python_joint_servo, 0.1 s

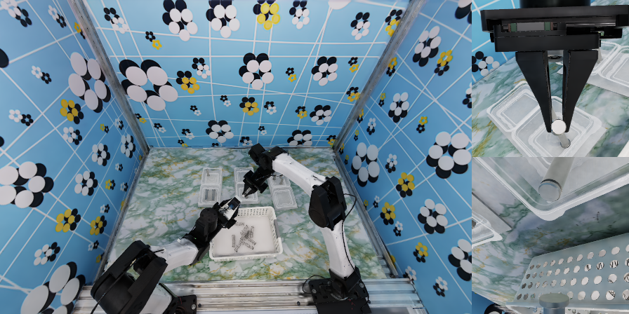R joints 28 129 116 -70 -32 70, 370 -12 123, -16 51 -85, -68 -68 -28, 11. L joints -40 85 25 47 1 19, 312 41 156, 73 -64 -23, -68 -67 -31, 31. Camera -74 84 878, 66 -7 -75, -10 -99 1
right.servo_j([0.488, 2.246, 2.020, -1.227, -0.551, 1.226])
right.gripper.move(0.011)
left.servo_j([-0.695, 1.481, 0.440, 0.829, 0.020, 0.336])
left.gripper.move(0.031)

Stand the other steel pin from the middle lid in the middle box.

right.servo_j([0.487, 2.188, 1.982, -1.231, -0.588, 1.242])
right.gripper.move(0.000)
left.servo_j([-0.701, 1.513, 0.450, 0.825, 0.026, 0.323])
